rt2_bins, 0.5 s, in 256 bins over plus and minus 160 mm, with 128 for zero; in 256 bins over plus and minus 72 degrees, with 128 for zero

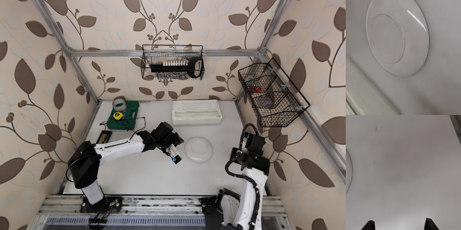R 194 -386 170, 47 -17 -87, -34 -94 0, 41. L 277 -84 128, 26 -60 -76, -31 69 -65, 70. Camera -111 -70 881, 62 1 -78, 1 -100 -1

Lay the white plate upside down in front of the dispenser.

1 128 128 128 128 128 128 141 128 128 128 128 128 128 61
